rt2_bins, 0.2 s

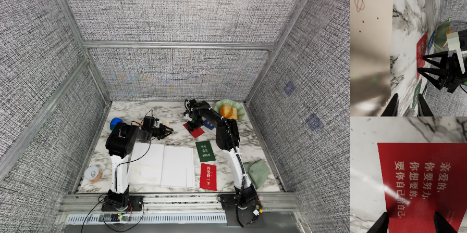R 452 -101 16, 3 6 -100, 56 -83 -4, 57. L 424 60 33, 31 -85 -42, 17 -38 91, 25. Camera -141 52 868, 64 -2 -77, -2 -100 2

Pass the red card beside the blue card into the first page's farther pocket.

0 125 128 121 127 131 129 99 128 128 128 128 128 127 187
